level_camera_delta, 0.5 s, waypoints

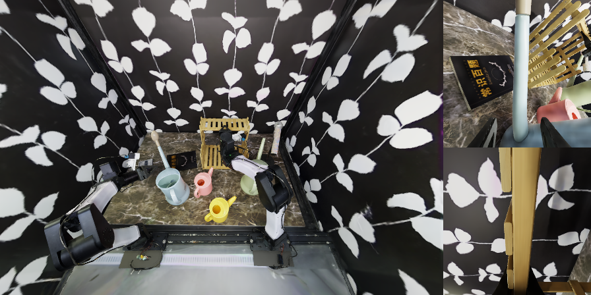R 25 525 588, 0 0 100, 0 100 0, 13. L -374 639 379, 64 35 68, 70 -64 -33, 48. Camera 799, 1 77 64, 100 -1 0

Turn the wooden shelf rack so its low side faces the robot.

R497507500498499496538 L519470492502503504501
